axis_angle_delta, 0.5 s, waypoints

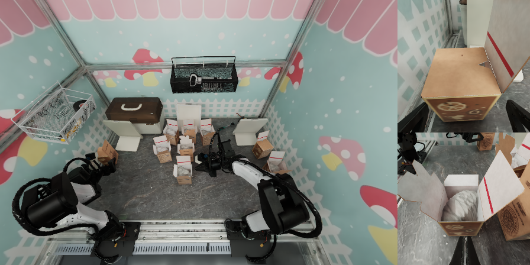R 256 -72 114, 0 88 -48, 100 1 0, 2. L 330 466 70, 94 12 -33, 13 -99 1, 93. Camera -55 -76 795, 63 0 -77, 0 -100 0

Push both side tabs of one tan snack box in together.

right position: -0.6 -0.2 -0.7; rotation: -0.82 0.57 0.01 2.4; gripper: 0.2
left position: -5.2 -4.6 1.9; rotation: -0.13 0.18 -0.97 14.9; gripper: 5.1
